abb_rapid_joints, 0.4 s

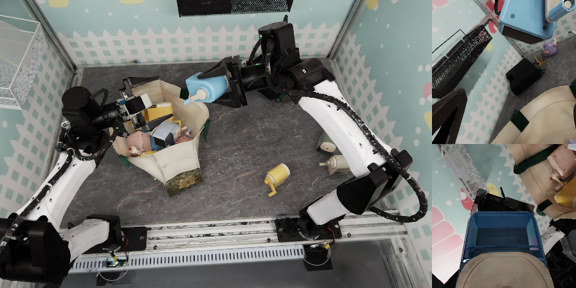R joints 28 86 95 -42 -54 89, 268 -6 382, 4 95 -31, -46 -26 -85, 58. L joints -9 64 45 25 63 37, 282 112 338, 33 -94 4, -70 -27 -66, 91. Camera -158 1 873, 49 -3 -87, -6 -100 0
T_ROB_R: MoveAbsJ [27.6,86.0,95.4,-41.5,-54.5,89.0], vmax, fine, tool0;
T_ROB_R: g_MoveTo 58.3;
T_ROB_L: MoveAbsJ [-9.2,64.1,44.5,24.9,63.2,36.6], vmax, fine, tool0;
T_ROB_L: g_MoveTo 91.2;

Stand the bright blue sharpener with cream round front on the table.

T_ROB_R: MoveAbsJ [27.6,86.4,95.4,-41.9,-54.3,88.8], vmax, fine, tool0;
T_ROB_R: g_MoveTo 18.0;
T_ROB_L: MoveAbsJ [-16.0,70.3,45.0,41.8,61.0,43.7], vmax, fine, tool0;
T_ROB_L: g_MoveTo 90.1;
